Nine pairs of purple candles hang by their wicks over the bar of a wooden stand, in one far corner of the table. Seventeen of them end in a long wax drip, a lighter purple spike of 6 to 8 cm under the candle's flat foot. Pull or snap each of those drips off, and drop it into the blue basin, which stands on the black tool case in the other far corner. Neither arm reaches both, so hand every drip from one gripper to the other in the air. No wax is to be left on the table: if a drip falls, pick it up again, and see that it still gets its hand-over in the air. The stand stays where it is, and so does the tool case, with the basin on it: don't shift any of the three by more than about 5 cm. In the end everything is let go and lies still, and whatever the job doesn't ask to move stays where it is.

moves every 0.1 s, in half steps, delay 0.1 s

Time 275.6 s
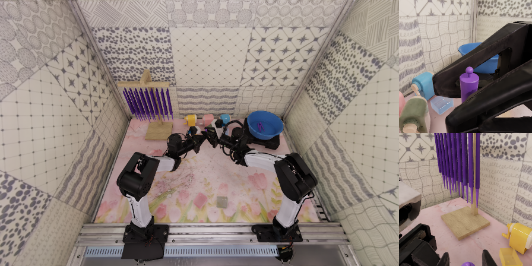C551 R504660385416501554554500584028 L509672384583501555555498417004

R498504500500500500472
R500502500500498500489
R498502498500498500493
R498502498500498500493
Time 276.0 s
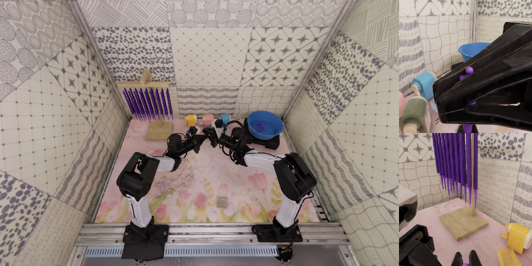C551 R504660386417501555555500583008 L509672384583501555555498417004

R497502496500498500493
R498502498 L498502498500500500520
R500502498 L498502498500500500520
R520502508 L478502494500498500515
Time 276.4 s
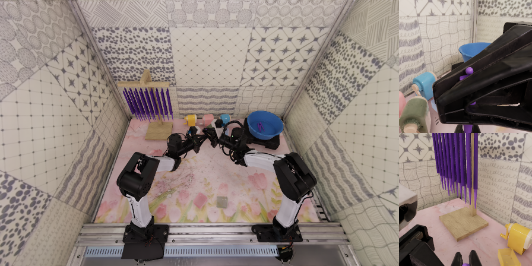C551 R504660386417501555555500583008 L509672384583501555555498417014

R543498520 L459502490500496500500
R585496539498506498493 L421506493500484500500
R623496556495516497493 L392512500498474500500
R648494559493526495493 L370518515500460500500
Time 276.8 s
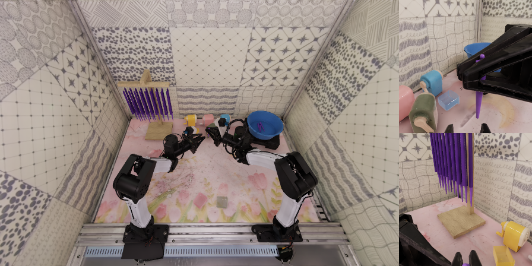C551 R511660390417501556556500583008 L502671384581501559559498419022

R659492553491532494493 L359518529500450500500
R663488544488538492493 L357520540500442500500
R667490541486542490493 L358520546500438500500
R667500541484546489493 L359518552500434500500
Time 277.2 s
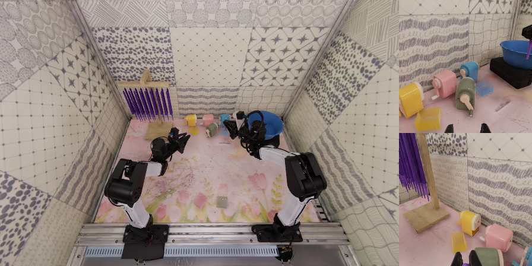C551 R536659401429505570570502571008 L481673388564502577577498436022

R670508545481550487493 L360520554500432500500
R674508548481554487493 L354522559500432500500
R677498549483556487493 L351530563498432498500
R679494551488554488493 L349538574496434499500
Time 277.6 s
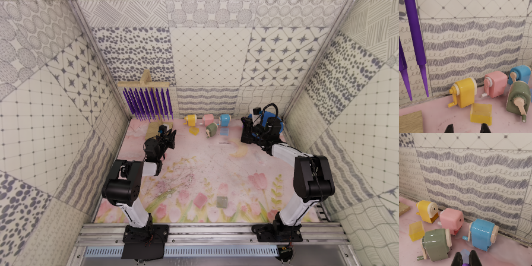C551 R563661410448514584585504552008 L461673397536500593593500464022

R679500551488552488493 L350538580498438498500
R664514548486546489493 L365532573498454498500
R649534544482540491493 L382530564498468498500
R614540531482528493493 L413528547498482498500
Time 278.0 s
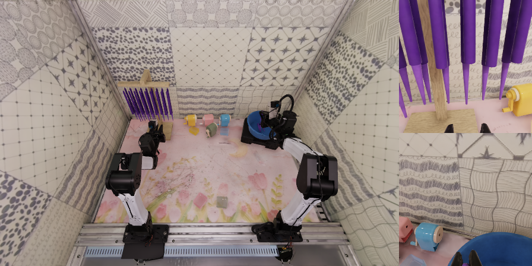C551 R589658419471518594596501529008 L439675409508500600600500492022

R585534520485520495493 L442532536496492499500
R551522509491512496493 L471538520491498498500
R527512501493508495493 L488540511491502498500
R516508497495506497493 L497538505491502498500
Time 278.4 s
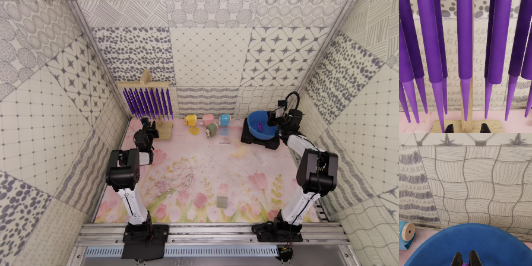C551 R601662423480523595598501521008 L429674414501498600600500499022

R516506497495506497493 L499538504491502498500
R516504497497506496493 L497538505491502498500
R514504497497506496493 L497538505491502498500
R514502497497504496493 L496534503491502498500
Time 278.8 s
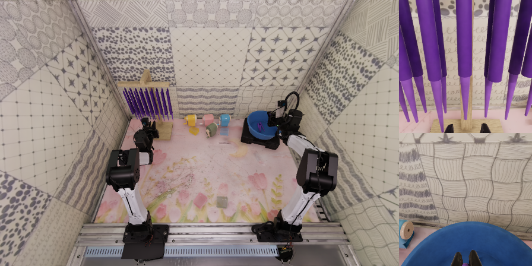C551 R601663423480524595598501520008 L430676414501499600600500499022

R510500498 L496520501
R508498498 L500506500
R504494499
R500494500
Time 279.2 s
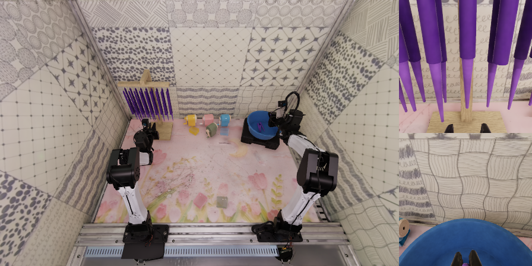C551 R602664422482526595598500518008 L429679414502502600600499498022

R500494500
R498494500
R500496500
R498496500
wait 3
R499518504494500499493 L500500520
R498538509485500499493 L502500540
R497568515471500495493 L502500555
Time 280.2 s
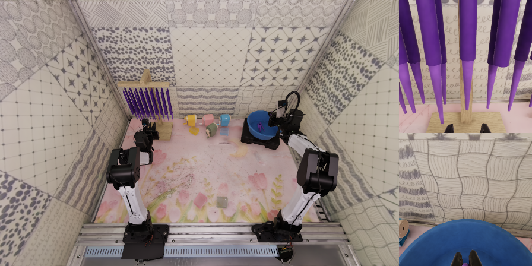C551 R603663423482526595598500518008 L429679416502502600600499498022

R495602517458500494493 L504506552
R495620515452502493493 L502510532
R492626510452500493493 L503512516
R488602500465500497493 L505512503
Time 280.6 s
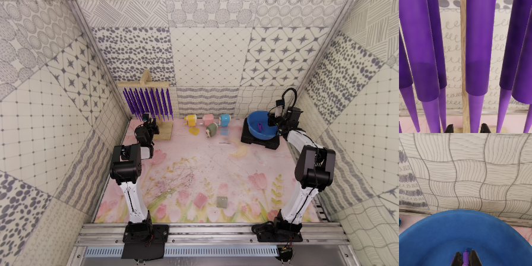C551 R604671426485540591599499517008 L428678423502501600600499498022

R489574496477498498493 L504510501
R490550492485498499515 L504508501498498500495
R491538496490498500515 L504508501500498500495
R491534496492498500512 L504506501500498500480
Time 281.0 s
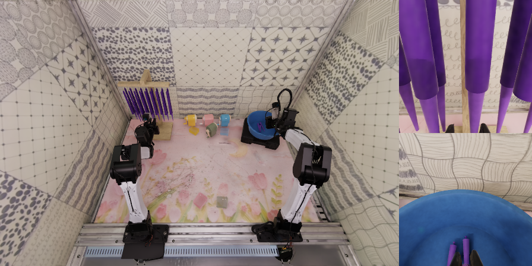C551 R604679427485548586599500517016 L428679423502502600600499498019

R491530496492498500500 L502504502500500500482
R482516491492498500506 L500498500502498500495
R473500487492498502506
R452476475494498501500 L498508500
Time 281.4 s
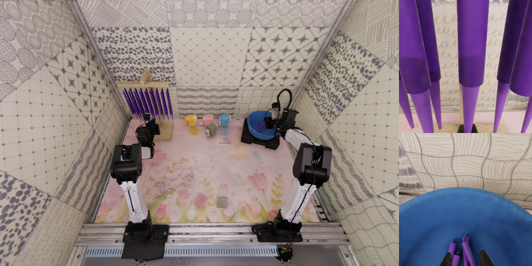C551 R604679426486549586599499517026 L429680424502502600600499498003

R434450462 L500518500
R407426443503492504500 L503524485
R392420427507486507500 L506534470
R384438417511478512500 L526532436
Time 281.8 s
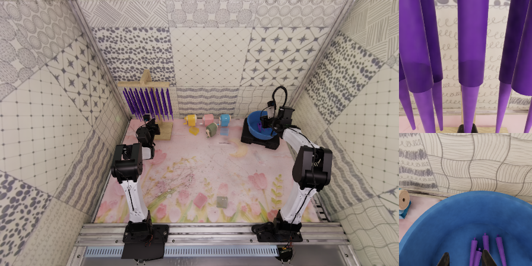C551 R593672422483549585598498521027 L429680423501499600600500499003

R382462415511472516500 L546530410492502500498
R376478416516462519500 L585518394490518500498
R368474420523456522500 L610460397504532501498
R360466421529450523500 L630420412516546499498
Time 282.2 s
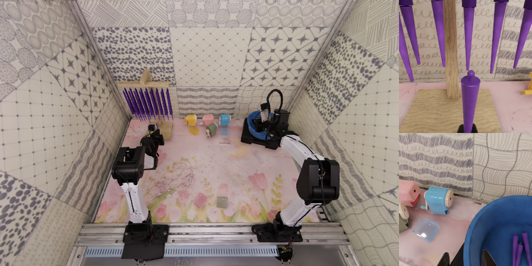C551 R576666409469543585594502534027 L438691410505510599600499495003

R357456422534448526500 L641416420518556499498
R357454422536446526500 L651432428514564499498
R357456422536444526500 L657450429508570500498
R357458422534446526500 L660458432504572499498
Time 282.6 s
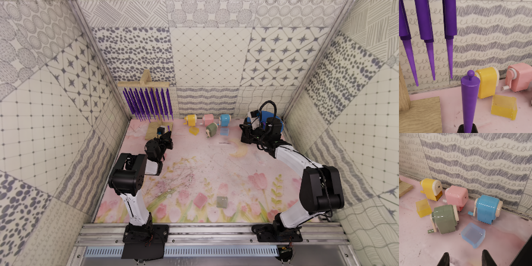C551 R555663398445529578583505556027 L459681399531503595595498469003

R357460422534448526500 L662464432502574502498
R359464423531452523500 L663466438500574502498
R362472429527456521500 L664458444502572502498
R379486444520466517500 L649456451504562499498
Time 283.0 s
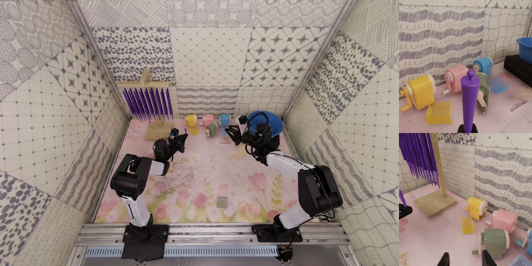C551 R533657388425511565565501576027 L485677391563502578578497437003

R396506455511476512500 L634468454502552502498
R425514470503486507500 L597488463498538502498
R445512480501494506500 L570502474495526505498
R472510493 L536510485495516505498
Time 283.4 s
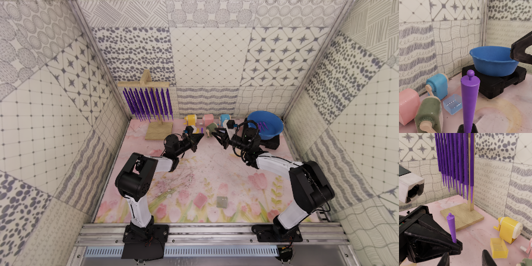C551 R516656380415502553553498585027 L506670386580499560560499420003

R487508498 L517508491496508503498
R494508501 L505504495
R496510501 L503502495
R496510499 L499502496
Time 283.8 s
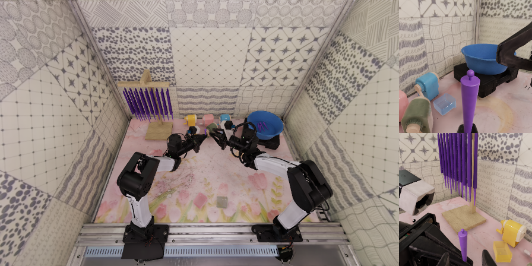C551 R514656380416501554554498584027 L509671385582501557557498418003

R494512499 L501502496
R496512499 L501500496
R496512499 L501500496
R500510498
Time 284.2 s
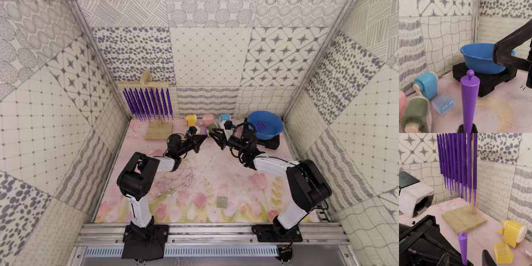C551 R514656380416500554554499584027 L509672385583501556556497417003

R500508498
R500508498
R500508498
R500508498
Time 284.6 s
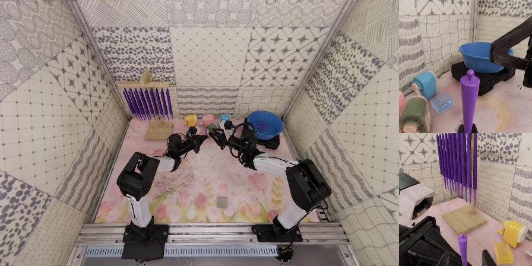C551 R513656380416500554554499584027 L509672384583502555555498417003

R502506498
R500504498
hold
hold
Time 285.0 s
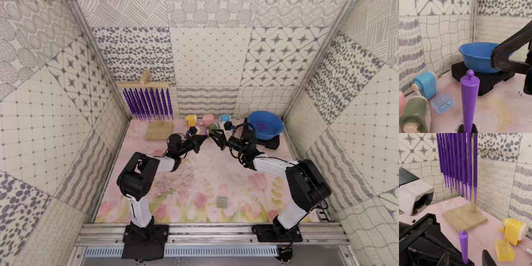C551 R513657380416501554554500584027 L509672384583502555555498417003

hold
R489500506
R476502513
R459506522
R447500533
R454492533
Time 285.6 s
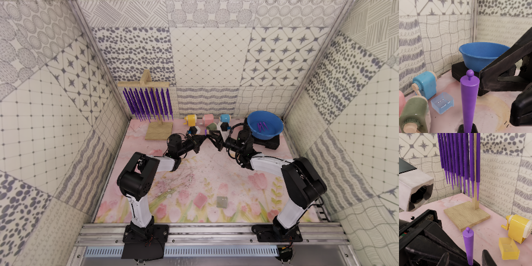C551 R509661381415503553553501585027 L509672384583502555555498417003

R465490529505502503500
R483484520505504503500
R493478516505504503500
R496478509505502503500
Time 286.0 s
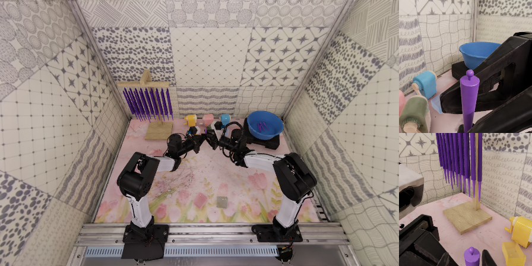C551 R504663384416504554554501584027 L509672384583502555555498417003

R496478509505500503500
R497480507505500503500
R497480507505500503500
R497482507
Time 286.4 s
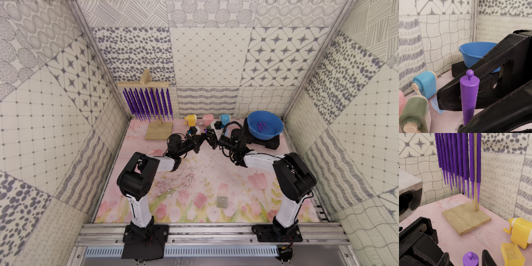C551 R504662385416503554554501584027 L509672384583502555555498417003

R499488504
R498494502502500502472
R500500500500500500472
R500502498500500500490
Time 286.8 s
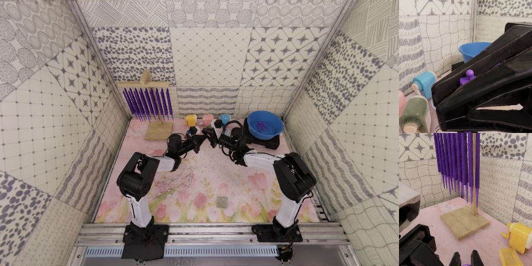C551 R504660386416501555555500584009 L509672384583502555555498417003

R500502498500498500493
R500502498500498500493
R500502498500498500493
L498500500500500500520
L498498498500500500520
R520502510 L477500494500498500515
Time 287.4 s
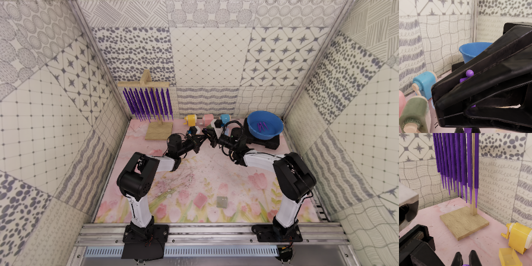C551 R504660386416501555555500584008 L509672384583501555555498417014

R543500522 L457502490
R585498539498506498493 L418510498498486500500
R620496554495516497493 L389512507498474500500
R646496557493526495493 L366516522500460500500
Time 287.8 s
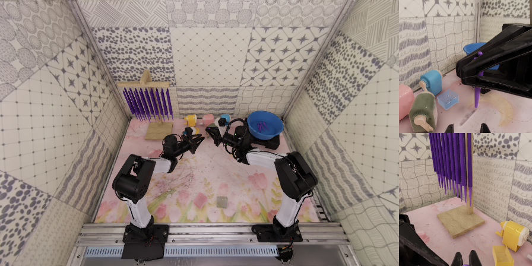C551 R511660390417501556556500583008 L501671383581501559559498419021

R654494550491530494493 L353516532500450500500
R661490542488536492493 L348518548500442500500
R663488540486542490493 L346520554500436500500
R664494539484546489493 L347520560500432500500
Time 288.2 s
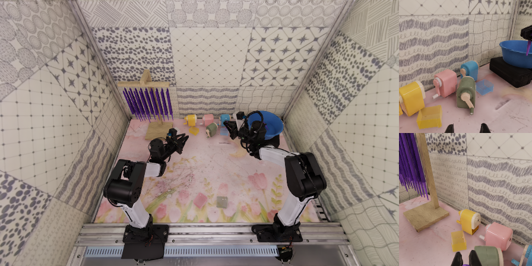C551 R537660402429505570570502571008 L479673388564501577577498436021

R667502543483550487493 L347522562500430500500
R670504549483552487493 L344526569498430500500
R675496552485554487493 L339536574496430499500
R675492554487554486493 L338542580494434499500
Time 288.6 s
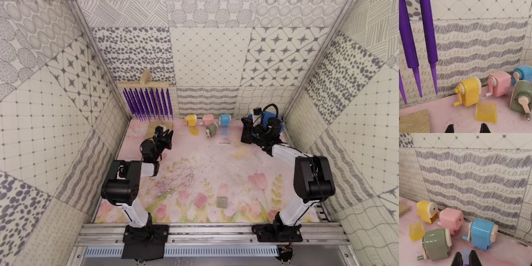C551 R563661410448514584586505552008 L456673396535499594594500465021

R675500554487552486493 L339536584496438499500
R660516550486544489493 L356530579496454499500
R647534545482538489493 L373530571496468499500
R612538531482528491493 L407532555494484499500
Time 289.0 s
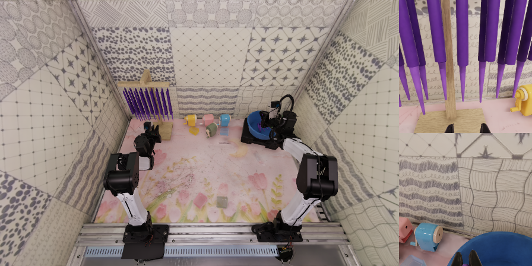C551 R589658419471518594596502529008 L433675408508499600600500492021

R581530521486520492493 L435540541491492498500
R545516510491512494493 L466544525489498498500
R525508503495506495493 L489544516489502496500
R512504500497504494493 L496542511489502496500
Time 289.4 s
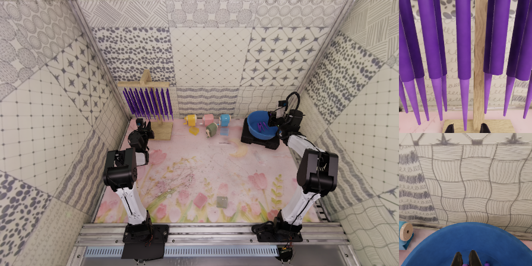C551 R602662422481524595598502519008 L423675413501497600600501499021

R510502500497504494493 L496538511489502498500
R508502500497502494493 L494538511489500498500
R510502500497504494493 L494538511489500498500
R508502498 L494534509491500498500
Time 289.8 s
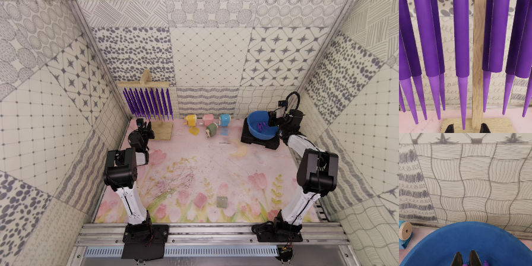C551 R602662423481524595598501519008 L423676414502499600600500498021

R506504499 L495524505493500497500
R504502499 L496510501
hold
L500494500
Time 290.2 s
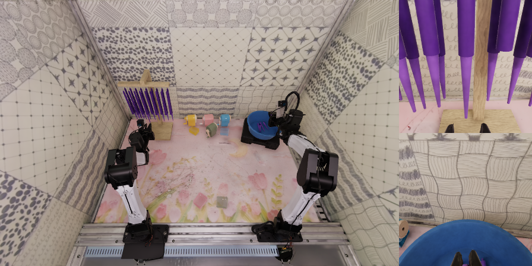C551 R603663423483526595598500518008 L422681414502503600600499498021

L500494500
L500494500
R500496500 L500494500
L500496500
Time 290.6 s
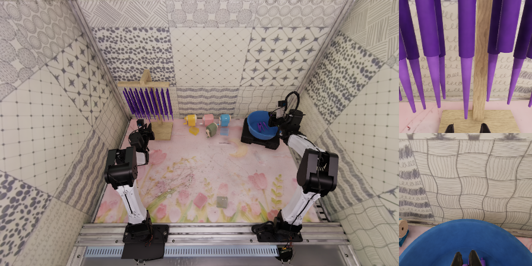C551 R603663423483526595598500518008 L422681415502503600600499498021

L500496500
L500496500
hold
L500496500
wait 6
R499518504494500499493 L500502520
R498538509485500499493 L499506539
R497570515471500495493 L500512553
R495600517456500494493 L504526552
R494616513452500493493 L506534531492500500500
